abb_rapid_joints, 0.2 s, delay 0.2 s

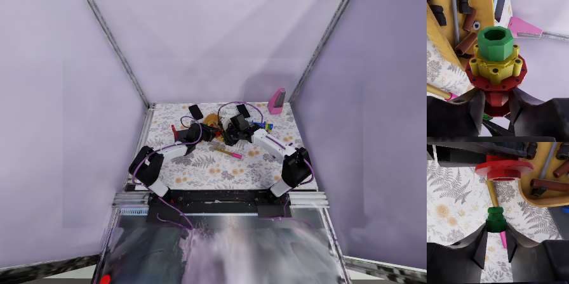R joints 34 92 72 -35 -14 -14, 306 -56 148, 34 52 -78, 80 -59 -5, 27. L joints -33 93 49 19 3 -89, 372 13 160, 74 -54 -41, 33 -24 91, 34. Camera -174 11 958, 51 2 -86, 1 -100 -2
T_ROB_R: MoveAbsJ [33.7,91.6,72.2,-34.5,-14.1,-13.5], vmax, fine, tool0;
T_ROB_R: g_MoveTo 26.8;
T_ROB_L: MoveAbsJ [-32.8,92.7,48.7,19.2,2.6,-88.9], vmax, fine, tool0;
T_ROB_L: g_MoveTo 33.7;

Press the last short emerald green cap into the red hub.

T_ROB_R: MoveAbsJ [34.6,94.2,77.0,-31.9,-11.8,-12.8], vmax, fine, tool0;
T_ROB_R: g_MoveTo 0.0;
T_ROB_L: g_MoveTo 0.0;
